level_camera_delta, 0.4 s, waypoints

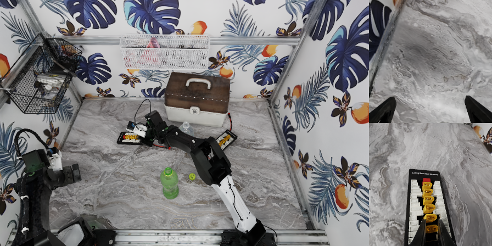R -223 822 569, -73 61 32, 22 -23 95, 17. L -474 775 338, -17 88 45, 94 0 34, 92. Camera 885, 0 78 62, 100 0 0

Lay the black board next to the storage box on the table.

R500510495503514509483 L500500500500500500500
